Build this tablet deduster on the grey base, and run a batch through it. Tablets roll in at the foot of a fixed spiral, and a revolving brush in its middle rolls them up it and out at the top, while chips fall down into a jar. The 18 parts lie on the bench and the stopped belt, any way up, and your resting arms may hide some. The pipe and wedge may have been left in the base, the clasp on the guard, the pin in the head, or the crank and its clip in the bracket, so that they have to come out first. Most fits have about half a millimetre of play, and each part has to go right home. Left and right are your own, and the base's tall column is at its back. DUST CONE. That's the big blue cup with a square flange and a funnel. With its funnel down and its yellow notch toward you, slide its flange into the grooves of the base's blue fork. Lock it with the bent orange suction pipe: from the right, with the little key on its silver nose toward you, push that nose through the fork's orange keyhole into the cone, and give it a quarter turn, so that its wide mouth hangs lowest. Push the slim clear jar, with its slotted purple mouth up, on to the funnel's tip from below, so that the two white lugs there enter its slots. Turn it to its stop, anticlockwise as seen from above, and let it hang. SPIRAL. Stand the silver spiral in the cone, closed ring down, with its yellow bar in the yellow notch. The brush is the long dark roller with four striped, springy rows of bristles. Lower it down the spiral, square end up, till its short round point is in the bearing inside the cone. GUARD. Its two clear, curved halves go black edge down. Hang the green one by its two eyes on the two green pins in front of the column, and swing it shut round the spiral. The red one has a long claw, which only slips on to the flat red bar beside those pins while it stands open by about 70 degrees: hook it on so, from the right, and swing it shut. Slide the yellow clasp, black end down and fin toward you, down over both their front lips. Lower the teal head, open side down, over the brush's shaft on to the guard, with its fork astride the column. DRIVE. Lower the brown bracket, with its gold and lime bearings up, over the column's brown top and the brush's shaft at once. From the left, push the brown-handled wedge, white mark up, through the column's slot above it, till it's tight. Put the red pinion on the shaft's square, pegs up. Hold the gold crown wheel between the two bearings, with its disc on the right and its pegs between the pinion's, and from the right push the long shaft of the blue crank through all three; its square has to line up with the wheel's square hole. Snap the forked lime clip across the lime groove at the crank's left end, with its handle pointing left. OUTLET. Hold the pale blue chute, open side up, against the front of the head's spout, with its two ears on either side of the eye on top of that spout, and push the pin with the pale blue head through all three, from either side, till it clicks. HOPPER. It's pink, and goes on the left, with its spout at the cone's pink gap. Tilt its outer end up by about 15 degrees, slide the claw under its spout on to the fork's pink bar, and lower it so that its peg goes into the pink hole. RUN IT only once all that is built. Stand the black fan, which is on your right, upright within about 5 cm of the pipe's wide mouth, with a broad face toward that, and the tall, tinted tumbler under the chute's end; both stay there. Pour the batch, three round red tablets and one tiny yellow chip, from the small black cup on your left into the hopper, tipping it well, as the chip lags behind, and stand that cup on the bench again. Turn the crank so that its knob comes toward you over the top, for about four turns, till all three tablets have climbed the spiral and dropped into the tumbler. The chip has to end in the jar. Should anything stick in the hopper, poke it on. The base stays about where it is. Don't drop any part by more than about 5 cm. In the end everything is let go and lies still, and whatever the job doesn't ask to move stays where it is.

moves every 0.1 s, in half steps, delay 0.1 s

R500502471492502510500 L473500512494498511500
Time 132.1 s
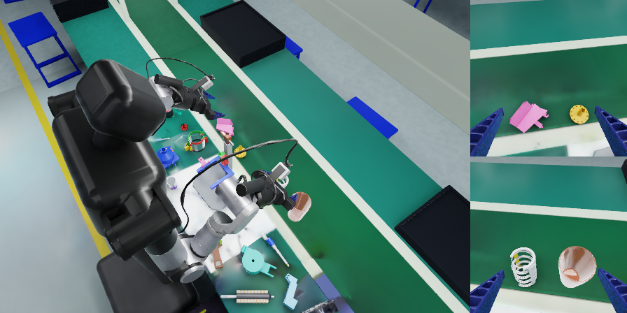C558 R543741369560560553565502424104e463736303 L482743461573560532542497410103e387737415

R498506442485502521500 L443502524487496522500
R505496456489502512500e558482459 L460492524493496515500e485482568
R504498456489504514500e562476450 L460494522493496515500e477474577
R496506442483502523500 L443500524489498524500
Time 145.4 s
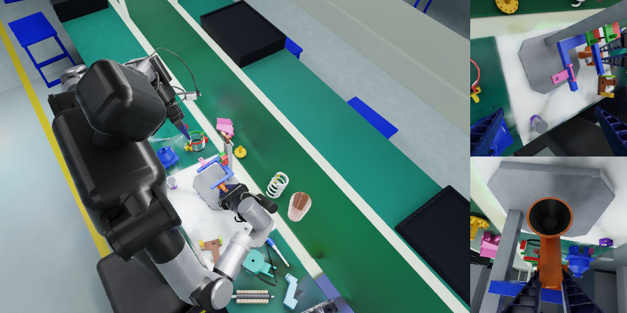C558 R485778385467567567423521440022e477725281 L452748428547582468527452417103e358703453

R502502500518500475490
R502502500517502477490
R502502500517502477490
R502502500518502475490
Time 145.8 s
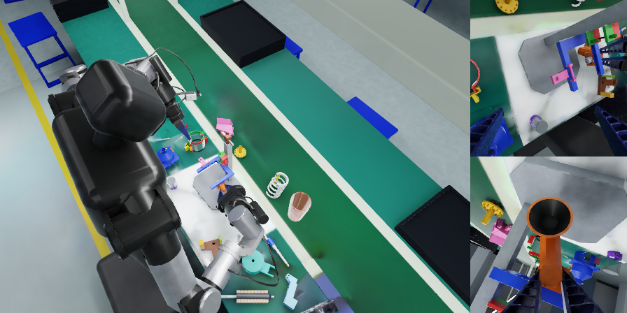C558 R486778385480561576429545445022e468726276 L452748428547582468527452417103e358703453

R502502500518502475490
R502502500517502477490
R502502500517502477490
R502502500517502477490e449508497
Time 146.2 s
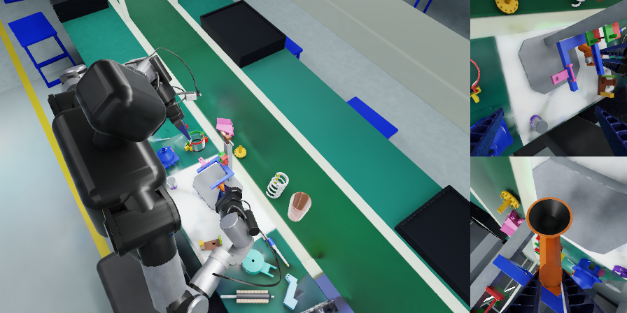C558 R486778385489554583438562452022e460727273 L452748428547582468527452417103e358703453

R502502500517502477490e449508501
R502502500519504478490
R502502500519504478490
R502502500517502479490
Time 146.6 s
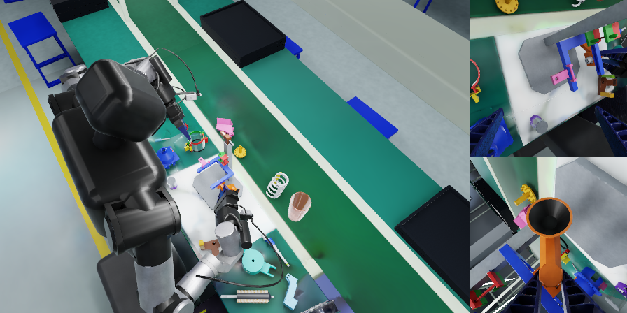C558 R486777385498543590451578462022e451728273 L452748428547582468527452417103e358703453

R502502500517502479490
R502502500517502477490
R502502500517502477490
R502502502517502479490
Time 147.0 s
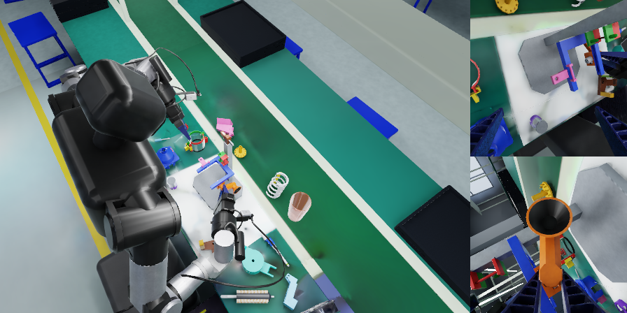C558 R487777385505531595466590473022e444729276 L452748428547582468527452417103e358703453

R502502502517502479490
R502502502519502478490
R502502502519502478490
R502502502517502479490e502508519
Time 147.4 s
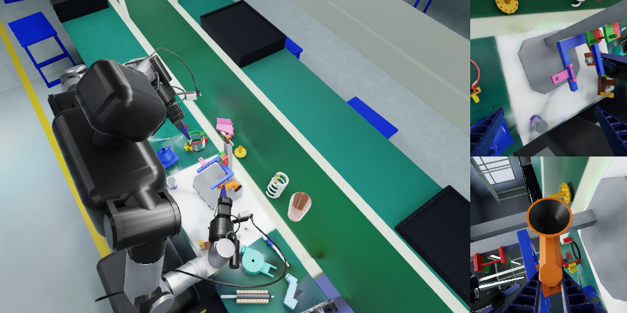C558 R487777386510516598482597486022e439732282 L452748428547582468527452417103e358703453

R502502502517502479490e511508515
R502502502517500477490
R503502503517500477490
R503504503509502488490
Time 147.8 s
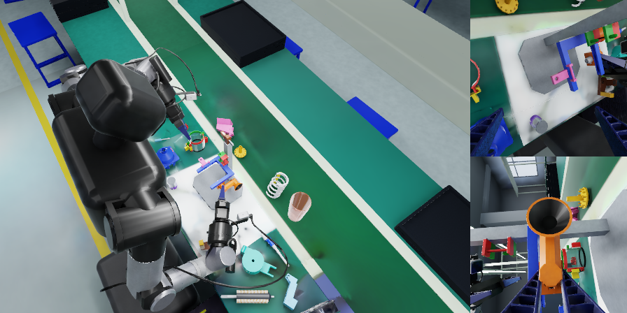C558 R487776386511501599500600499022e440733286 L452748428547582468527452417103e358703453

R503504503
R502504502e507500495
R502504502e507500495
R502504502
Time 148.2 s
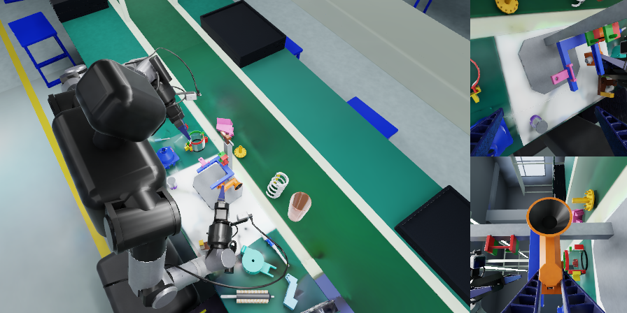C558 R487776386512499599500600501022e441734287 L452748428547582468527452417103e358703453

R502504502
R502504502
R502504502
R500500500500504500490
R500496500500508502490
R503496497500506502490
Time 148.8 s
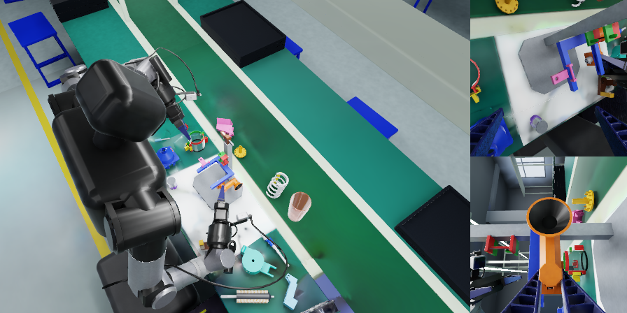C558 R487776385515500599500600500022e440733286 L452748428547582468527452417103e358703453

R506498493e511494478
R508498492e520494476
R506498493
R506498493
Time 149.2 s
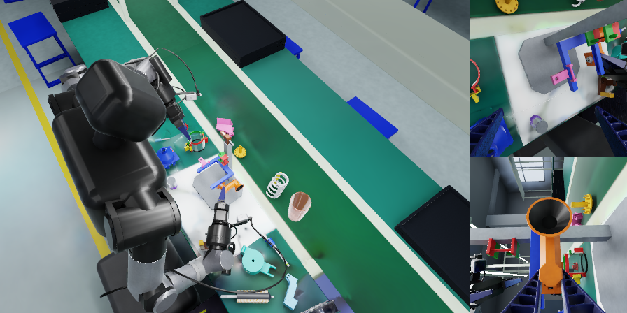C558 R488776384515500599499600500022e441733284 L452748428547582468527452417103e358703453

R506498493
R508498492
R508498490e514496485
R508498490e516494483
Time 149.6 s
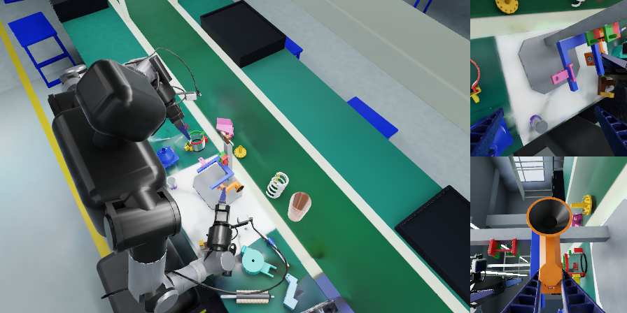C558 R489776382516500599500600500022e442732283 L452748428547582468527452417103e358703453

R505498495
R505498495
R506498491
R508498490
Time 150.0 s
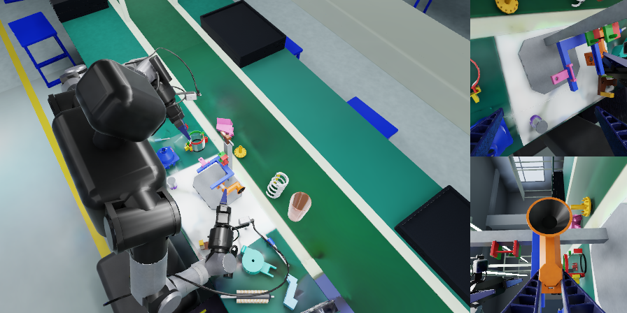C558 R490776381515500599500600500022e444732281 L452748428547582468527452417103e358703453

R508498493
R508498493
R508498492
R508498490
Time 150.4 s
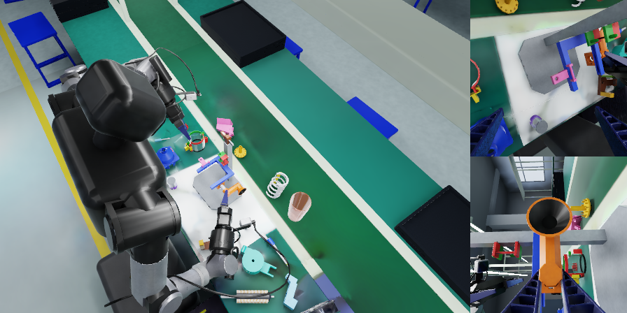C558 R491776380515500599500600500022e445732281 L452748428547582468527452417103e358703453

R508498492
R505498495
R502498498
hold
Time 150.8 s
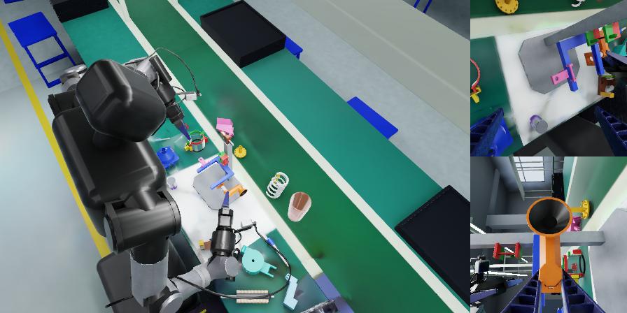C558 R492776379515500599500600500022e445731280 L452748428547582468527452417103e357703451

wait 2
R508498492 L487528503506498499500
R514498485 L476554507511498498500
R514502483 L471558502509498498500
R512502484496498499490 L471558504509498498500
R514502483494494499490 L469564503511498498500
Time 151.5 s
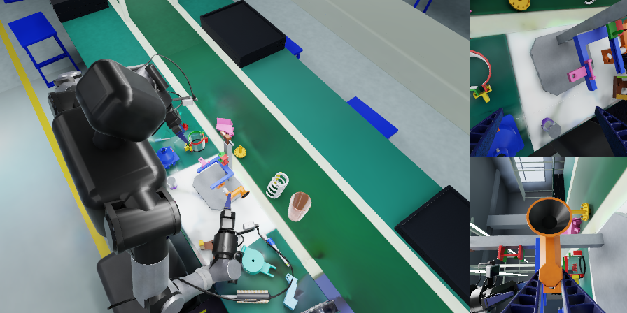C558 R494776376515500599499600500022e447731279 L448759431550583475527458413103e351705445

R514502485495494497490 L471558502508496500500
R506504491488488497490 L467554501510498500500
R499508494480480498490 L460556504515498499500
R500502500485482495490 L466546499510498500500
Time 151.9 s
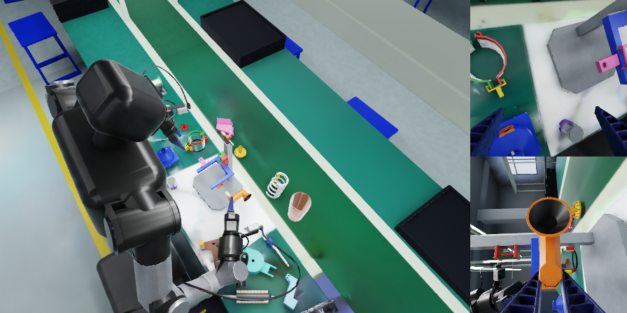C558 R496777373505510599502599490022e454728274 L440772432551585485529467410103e342706435

R498502500485480495490 L456538495512500501500
R497508497480476496490 L445536498520502500500
R502502498485484495490 L455528492512502503500
R498502502486484497490 L453514492514502503500
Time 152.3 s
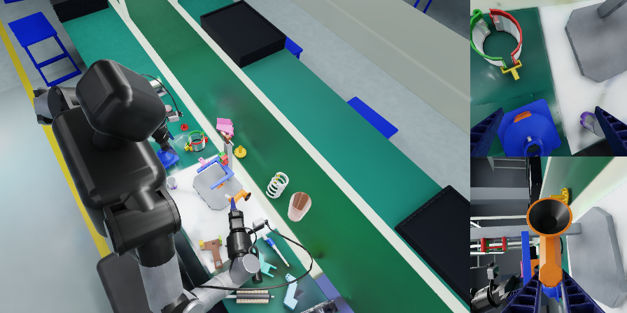C558 R496778373494521598506598480022e463725271 L432778432550586493528476407103e335703426

R495506497482480498490 L439510497522504501500e454470429
R500504498485482495490 L443508490516504501500e458470431
R498504500485480495490 L442506493518502504500
R498506498480478496490 L435506496524504503500
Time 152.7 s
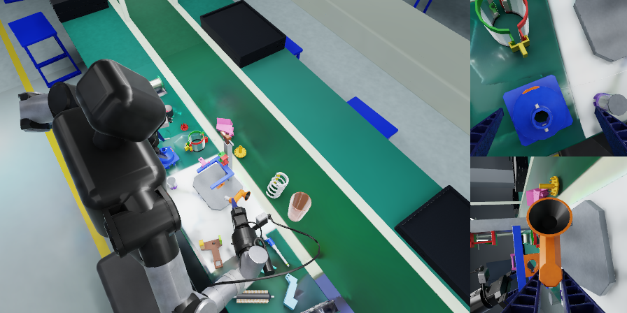C558 R495779372481532593510595469022e471721270 L421779432549587506526492404103e328698415

R502502498486484497490 L447508488516502503500
R498504498484480497490 L485528495506500501500
R497510493477474495490 L514546503504502499500
R503508495475472494490 L510536502
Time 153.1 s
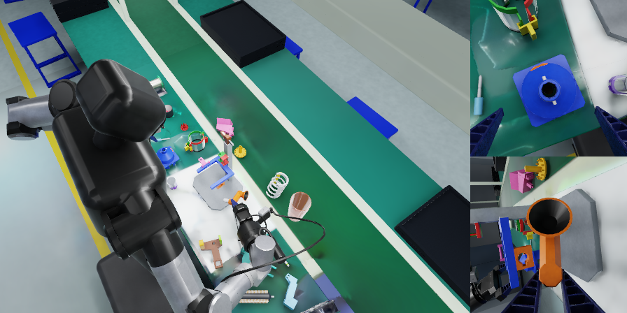C558 R496780371469546583518589458022e482717272 L416785432548587512524500403103e325696406

R499508496477472495490 L504512499
R501508494477474495490
R503508495475474494490
R503506495475476491490
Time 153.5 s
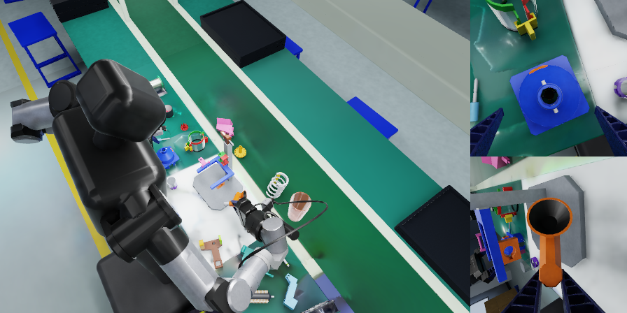C558 R496782369455562564531578446022e494712279 L416786432548587512524500403103e326698406

R505504495478480489490e532488534
R501502494478482489490e523488526
R500498498478486487490
R503496497479490483490
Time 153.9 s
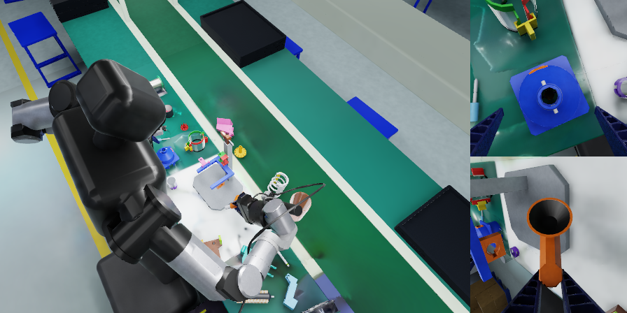C558 R496782368455576547544565438022e500708284 L416786432548587512524500403103e326699406

R503496495481492482490
R501494496482494478490
R501492496481498475490
R502488498484502472490
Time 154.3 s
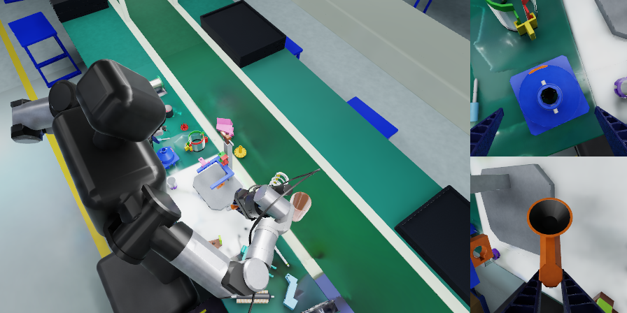C558 R498781367468588535553547430022e504704285 L416786432548587512524500403103e326699406

R502486498486504470490
R500486498486504470490
R500486498486506470490
R500486498486506468490
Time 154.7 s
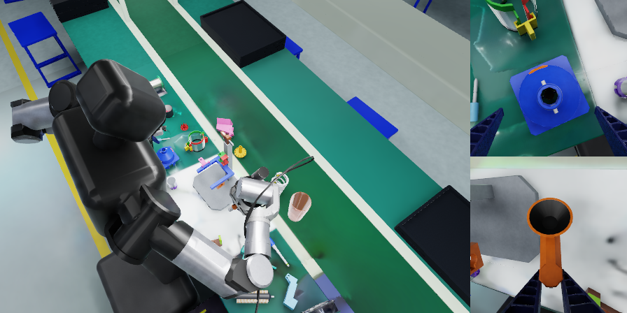C558 R499779366488596526556529423022e506702286 L416786432548587512524500403103e326699406

R500484498484506468490
R504498493486504472490
R510512484489504473490e492522517
R515534468492504482490e485524495
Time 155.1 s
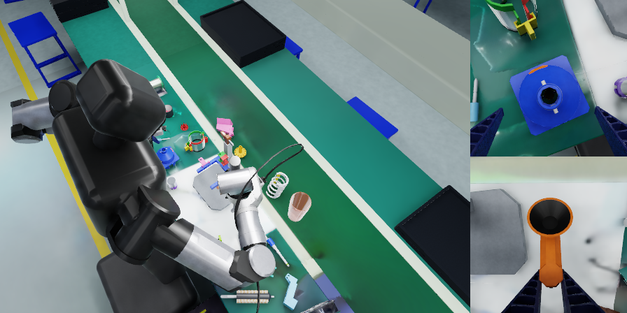C558 R502779363511598516556507417022e506703290 L416786432548587512524500403103e326699406

R514548464494502490490
R521550462494502490490
R511532476497502495490
R502530490
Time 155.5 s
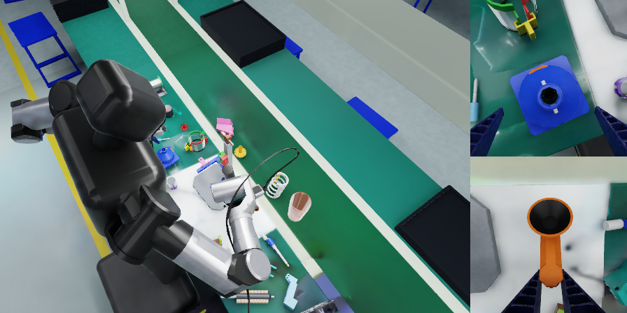C558 R505788357517598513555502416022e503706288 L416786432548587512524500403103e326699406

R505534497
R499534496
R501528496498500500490
R500524498
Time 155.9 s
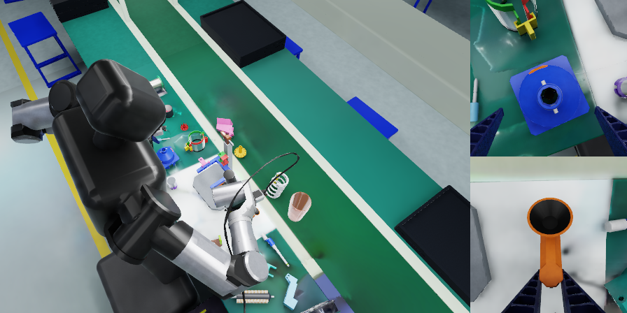C558 R506793356517598513554501416022e502707287 L416786432548587512524500403103e326699406

R498518500
R498514500
R500514500
R500514498
